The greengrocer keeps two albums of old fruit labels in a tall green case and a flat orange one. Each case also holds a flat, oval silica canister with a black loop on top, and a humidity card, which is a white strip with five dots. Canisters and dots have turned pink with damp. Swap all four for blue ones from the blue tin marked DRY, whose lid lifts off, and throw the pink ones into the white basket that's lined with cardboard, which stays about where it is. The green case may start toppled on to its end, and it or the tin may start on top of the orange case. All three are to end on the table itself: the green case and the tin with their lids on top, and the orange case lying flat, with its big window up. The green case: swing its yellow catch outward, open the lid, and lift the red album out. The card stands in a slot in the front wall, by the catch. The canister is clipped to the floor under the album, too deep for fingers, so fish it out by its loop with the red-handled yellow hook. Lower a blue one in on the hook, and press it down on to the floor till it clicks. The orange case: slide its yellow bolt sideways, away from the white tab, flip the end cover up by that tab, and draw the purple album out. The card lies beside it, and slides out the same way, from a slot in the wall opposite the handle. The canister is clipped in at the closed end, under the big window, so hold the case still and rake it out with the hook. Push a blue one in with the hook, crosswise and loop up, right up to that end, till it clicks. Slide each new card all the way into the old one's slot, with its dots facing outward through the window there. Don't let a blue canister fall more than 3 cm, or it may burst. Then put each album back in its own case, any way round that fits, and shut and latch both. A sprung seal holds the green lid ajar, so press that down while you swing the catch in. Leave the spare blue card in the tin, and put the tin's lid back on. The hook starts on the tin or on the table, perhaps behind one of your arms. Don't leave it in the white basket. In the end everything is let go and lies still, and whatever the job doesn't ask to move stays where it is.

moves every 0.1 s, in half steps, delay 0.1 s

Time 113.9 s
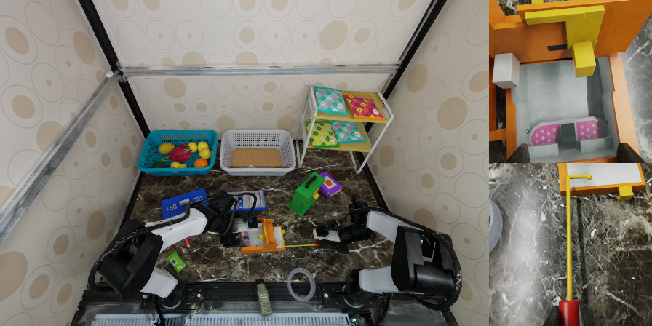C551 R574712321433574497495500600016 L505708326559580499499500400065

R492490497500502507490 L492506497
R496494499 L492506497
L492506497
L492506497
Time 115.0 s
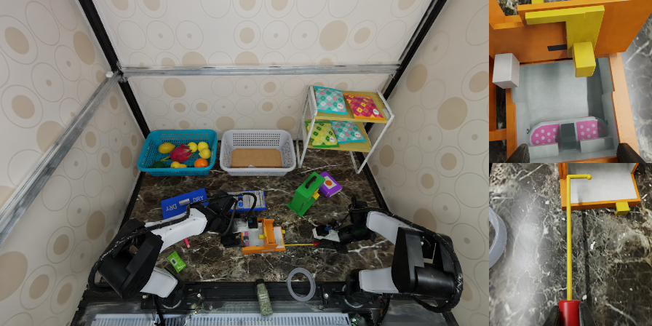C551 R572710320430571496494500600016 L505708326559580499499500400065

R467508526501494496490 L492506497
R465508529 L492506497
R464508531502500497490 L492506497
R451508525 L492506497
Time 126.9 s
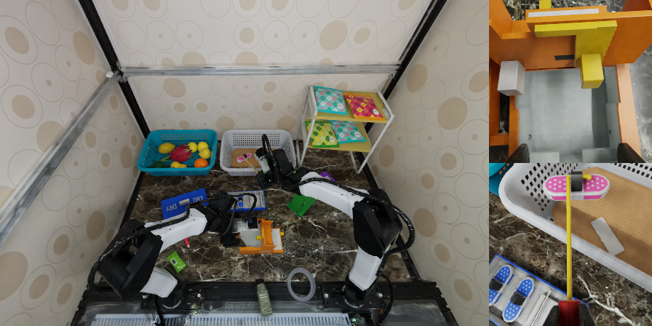C551 R519686384460570559584502555016 L505708326559581500499500400065

R453488536510528502490 L493506495
R463490533510526502490 L493506495
R472488534510524502490 L493506495
R479484534512522504490 L493506495
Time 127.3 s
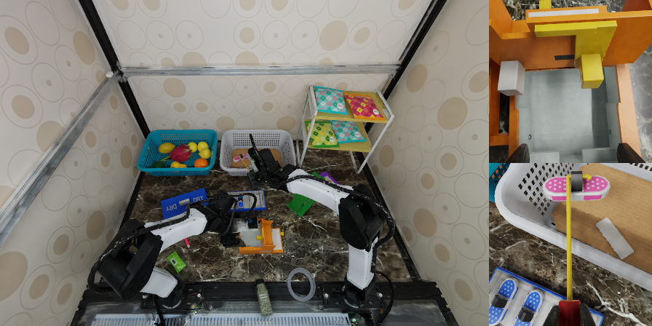C551 R512688385466573559588501548016 L505708326559581500499500400065

R478482531509520516490 L493506495
R477482530505520528490 L493506495
R477480530504518529490 L493506495
R477480530502514540490 L493506495
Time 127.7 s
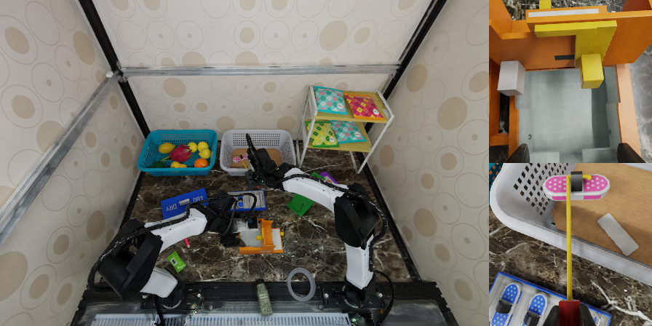C551 R511689385468575558590506543016 L505708326559581500499500400065

R478478531500512549490 L493506495
R482476534497512557490 L493506495
R486474531497510561490 L493506495
R478460528499508565490 L493506495
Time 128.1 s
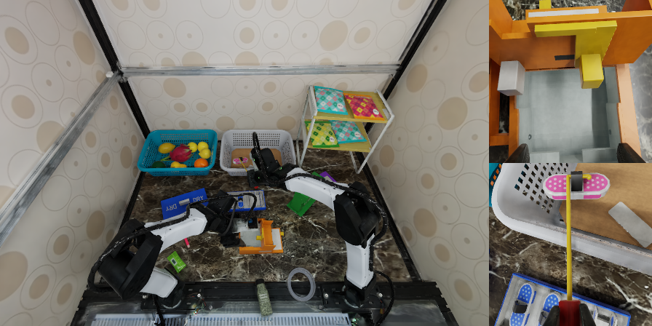C551 R510692386458574552589525538016 L505708326559581500499500400065

R481456521497508564490 L493506495
R480456518497506564490 L493506495
R481456516497506564490 L493506495
R481456516497506564490 L493506495
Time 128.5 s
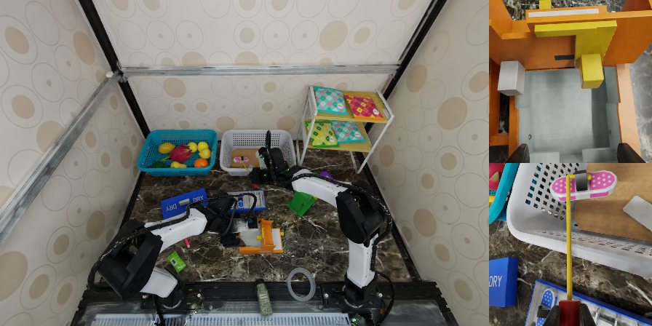C551 R510692387441566547581550531016 L505708326559581500499500400065

R483456515494506564490 L493506495
R483456515494506564490 L493506495
R483454515494504564490 L493506495
R483454515497504564490 L493506495
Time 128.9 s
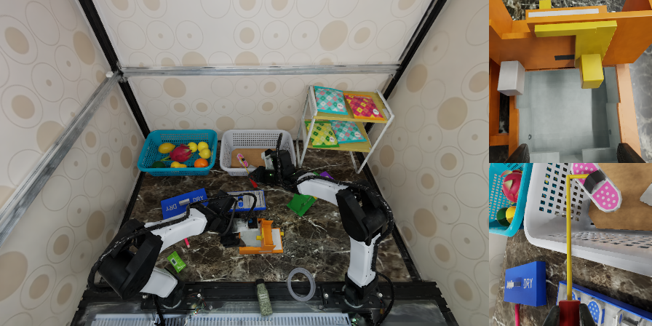C551 R510692387427553543566572521016 L505708326559581500499500400065

R481456516497504564490 L493506495
R482458519499504565490 L493506495
R485462519499504565490 L493506495
R489462516505504549490 L493506495
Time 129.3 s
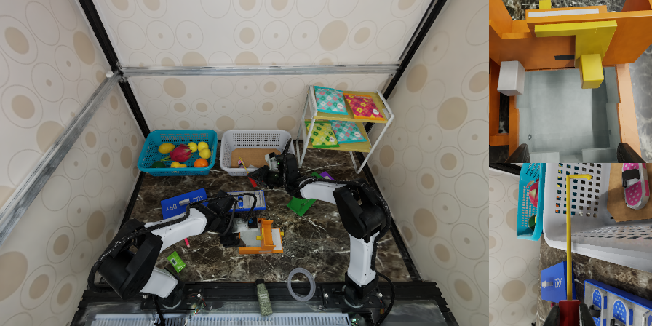C551 R509691387416538540545589510016 L505708326559581500499500400065

R490456515512504535490 L493506495
R491458513516504523490 L493506495
R494464515517504517490 L493506495
R497472515518504513490 L493506495
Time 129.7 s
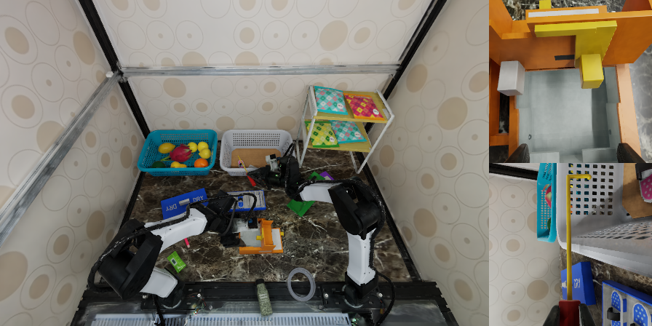C551 R508689387412528539533594506015 L505708326559581500499500400065

R498476513518506510490 L495506497
R498478513516506509490 L493506495
R498478513516504509490 L495506497
R498476513514504507490 L493506495
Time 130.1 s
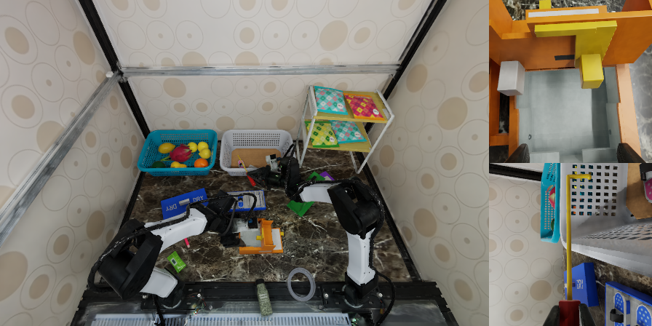C551 R508689387412526539531595507015 L505708326559581500499500400065

R499476512513504506490 L493506495
R500478507511502505490 L493506495
R499484504508502503490 L493506495
R499492502 L493506495
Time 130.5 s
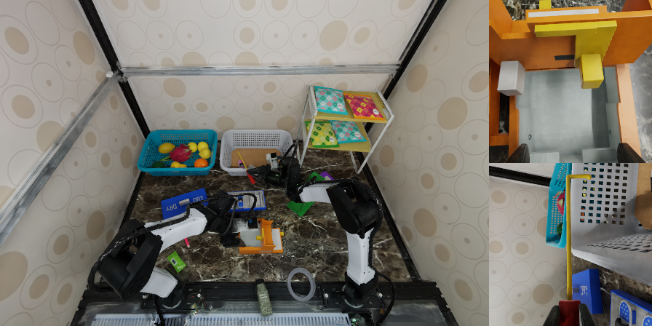C551 R508686389412521542528595512015 L505708326559581500499500400065

L493506495
L493506495
L493506495
L493506495
R507492490506488487490 L493506495
R513482482513476477490 L495506497
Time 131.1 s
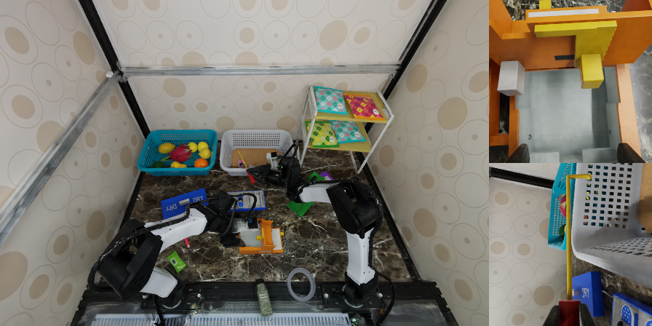C551 R508686389412520543528595513015 L505708326559581500499500400065

R515472474520466470490 L493506495
R517446473526460469490 L493506495
R518432471530456470490 L493506495
R515436464530452470490 L495506497
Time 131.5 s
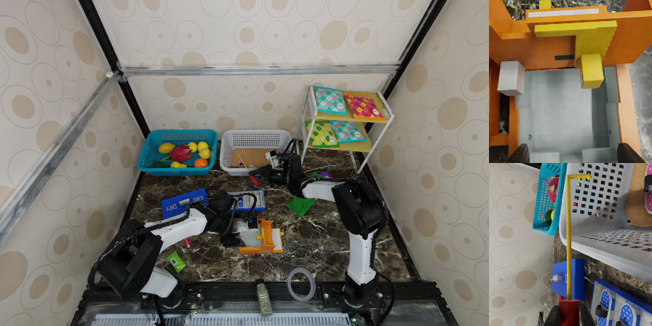C551 R510687387411530533539589523015 L505708326559581500499500400065

R517452458527452468490 L495506497
R519466452524452465490 L493506495
R522474447521452466490 L493506495
R525472447521452466490 L493506495
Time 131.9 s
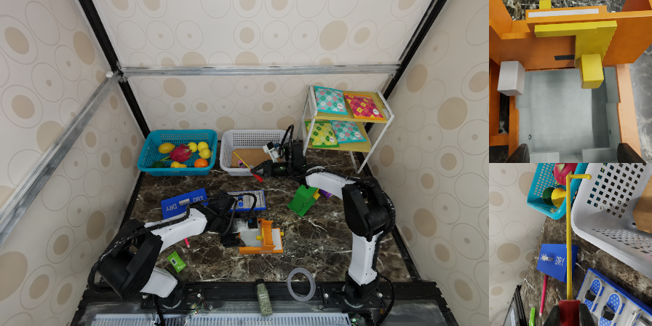C551 R512682386411541521546577544015 L505708326559581500499500400065

R527474443520452468490 L493506495
R528480442520452468490 L493506495
R529492440517452465490 L493506495
R531502441515452464490 L493506495
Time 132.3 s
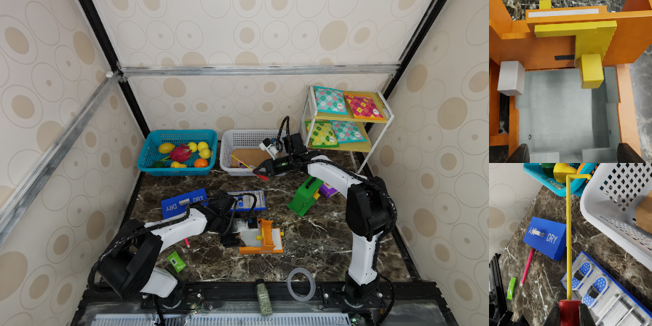C551 R515677382415552511546561564015 L505708326559581500499500400065

R534514443513454463490 L495506497
R535530442510456461490 L493506495
R537538440508456460490 L493506495
R535536442510458458490 L493506495
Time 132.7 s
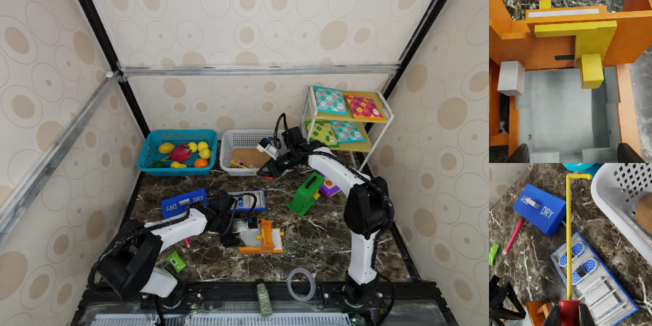C551 R519676378423564503540544580015 L505708326559581500499500400065

R535532442511456459490 L493506495
R532530440511456459490 L493506495
R533532442510456461490 L493506495
R533536445510456461490 L493506495
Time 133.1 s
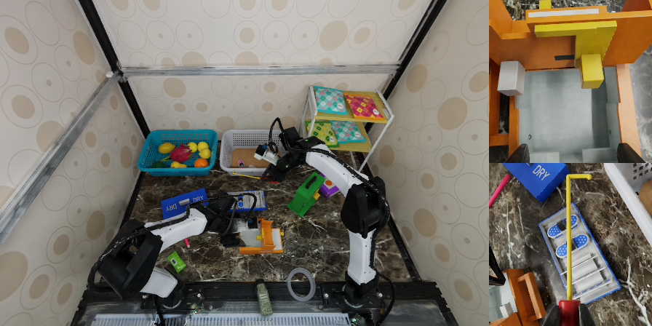C551 R522680374436577498530527591015 L505708326559581500499500400065

R534540448511458459490 L495506497
R533540452511458459490 L493506495
R527528458504468469490 L493506495
R527528461502472472490 L493506495
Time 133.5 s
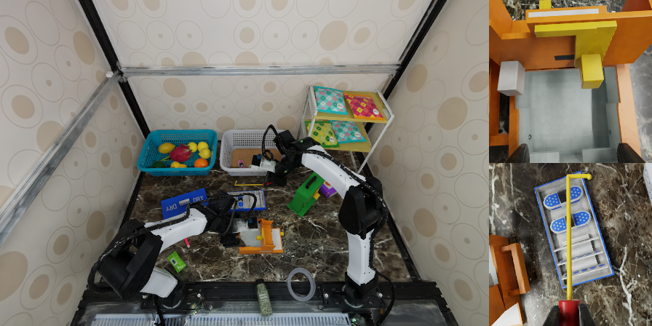C551 R525684370450587498515511598015 L505708326559581500499500400065

R526530462499474473490 L493506495
R525532461499476473490 L493506495
R522528457494480477490 L493506495
R521530459493482475490 L493506495
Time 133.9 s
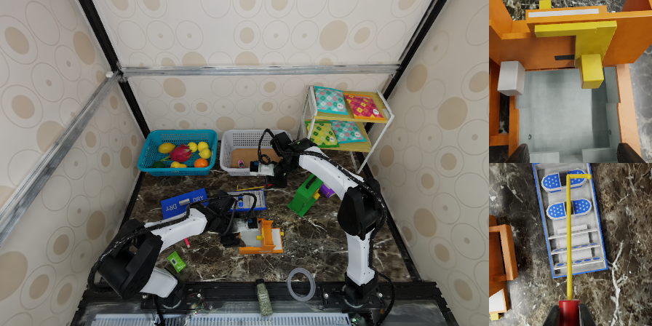C551 R526687370459591500505502600015 L505708326559581500499500400065

R523528463494480477490 L493506495
R522530462495480475490 L495506497
R522532462495480475490 L493506495
R521528463492484477490 L493506495
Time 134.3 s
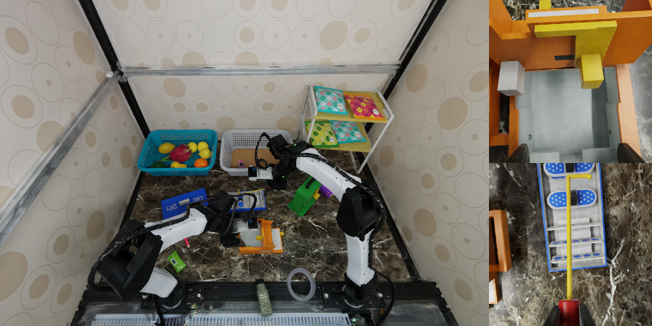C551 R527689369466594502496496600016 L505708326559581500499500400065

R518520466490490483490 L495506497
R519516469486494488490 L493506495
R517516468485496490490 L493506495
R517516468485496490490 L493506495
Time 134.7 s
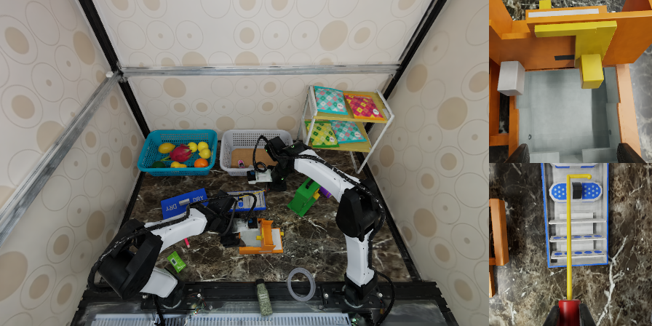C551 R528690368470595504492494599016 L505708326559581500499500400065

R516516467484498491490 L495506497
R516516467484498491490 L495506497
R513514470486498493490 L493506495
R510510478487498494490 L493506495
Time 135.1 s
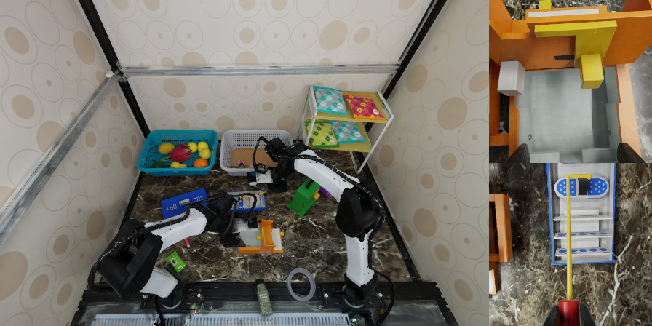C551 R529691367472596501491496600016 L505708326559581500499500400065

R506504485492500497490 L493506495
R501500491 L493506495
R497494498 L493506495
R497494501 L493506495
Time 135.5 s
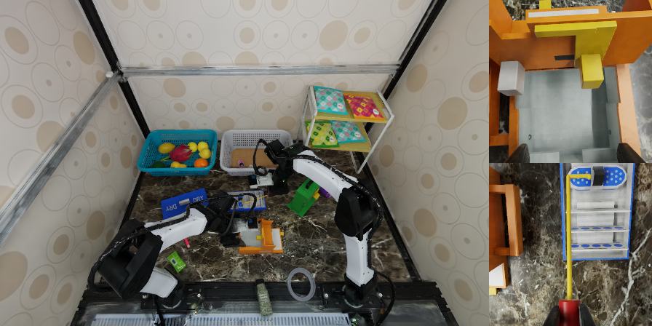C551 R530693364475597496490501600016 L505708326559581500499500400065

R497494501 L493506495
R497494501 L493506495
R497494501 L493506495
R497494501 L493506495
R497494501 L495506497
R499494502 L495506497
R499494502 L495506497
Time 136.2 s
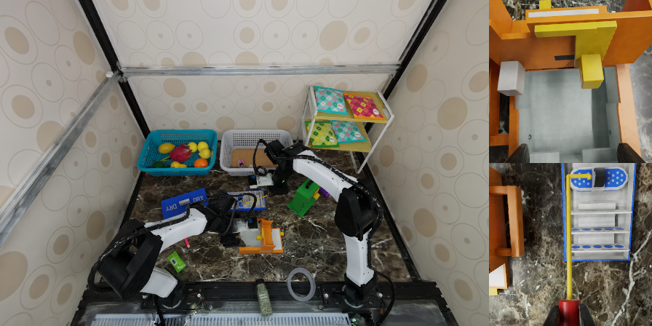C551 R530693364474597496490501600016 L505708326559581500499500400065

R499494502 L493506495
R499494502 L493506495
R499496502 L493506495
R499496502 L493506495
R499494502 L493506495
R495506504 L495506497
R488516506 L493506495
R489528505 L493506495
R491538503 L493506495
R496540502 L493506495
R497534505 L493506495
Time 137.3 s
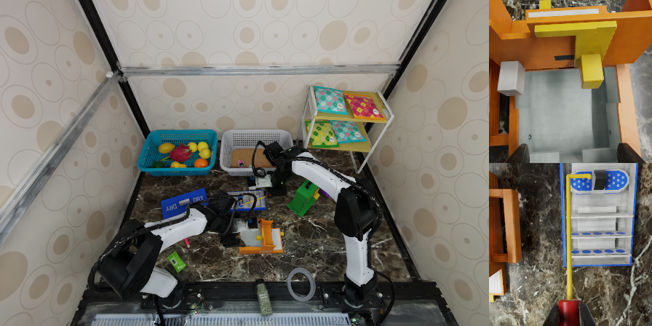C551 R529695364474596497491501600016 L505708326559581500499500400065

R495524507 L495506497
R495518507 L493506495
R497514505 L493506495
R498514503 L493506495
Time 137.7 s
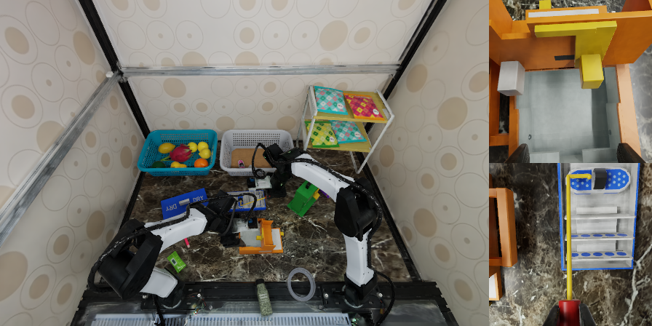C551 R529697365473596497491500600016 L505708326559581500499500400065

R499514502 L493506495
R499514502 L493506495
R499514509 L493506495
R499514516 L493506495
R497512525 L495506497
R497504532 L493506495
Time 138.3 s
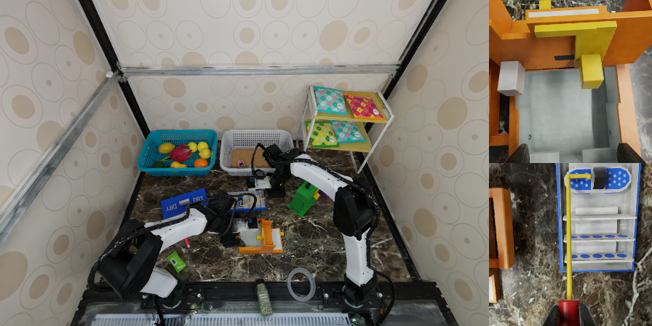C551 R528699365473596497491501600016 L505708326559581500499500400065

R498498530 L493506495
R502496528 L493506495
R505498521 L493506495
R506500512 L493506495
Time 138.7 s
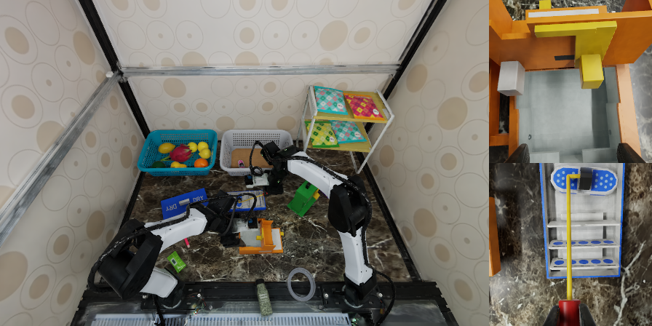C551 R526699369473596498491500600016 L505708326559581500499500400065

R507502505 L493506495
R506500502 L493506495
R505486503 L493506495
R507470505 L493506495
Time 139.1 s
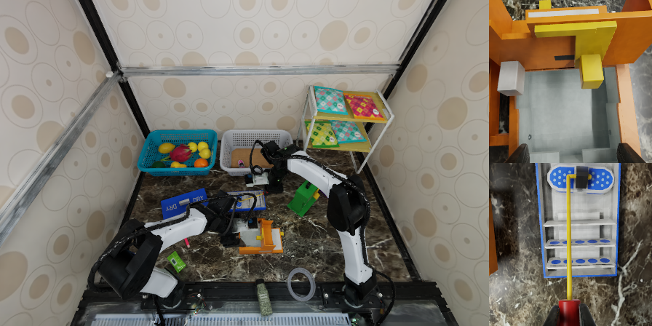C551 R527699370473596497491500600016 L505708326559581500499500400065

R507458505 L493506495
R506454502 L495506497
R508470498 L493506495
R508488496 L493506495
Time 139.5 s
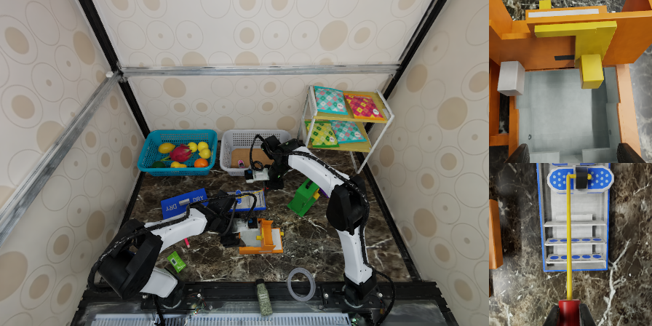C551 R526692371472596499491499600016 L505708326559581500499500400065

R509502494496498495490 L495506497
R508504498 L493506495
R506502502 L493506495
R505502503 L493506495
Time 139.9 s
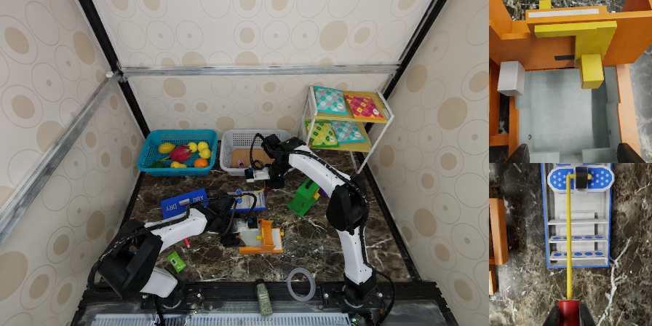C551 R527691370473596497491500600016 L505708326559581500499500400065

R504500505 L493506495
R505500503 L495506497
R502498504 L493506495
R503500502 L493506495
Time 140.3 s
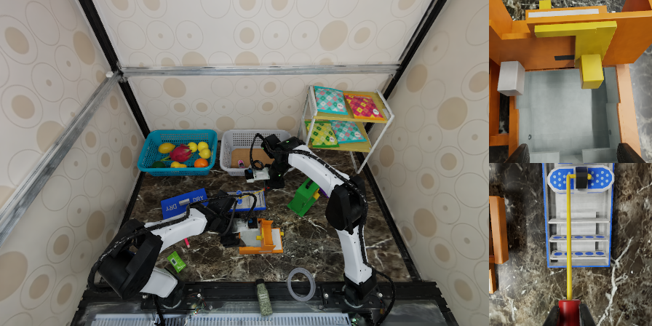C551 R527692370474596496490501599016 L505708326559581500499500400065

L493506495
L493506495
L493506495
L495506497
L495506497
L493506495
